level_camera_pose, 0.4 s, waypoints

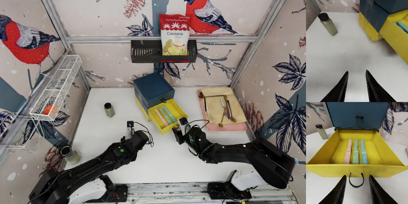R 145 771 444, -45 39 81, 87 -2 49, 52. L -105 757 377, -7 66 75, 100 1 8, 37. Camera 883, 0 77 64, 100 -1 0
R536693361455539581587498549052 L474689344493566575600501508037

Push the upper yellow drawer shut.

R527691376453536581587499550053 L474689344493566575600501508038
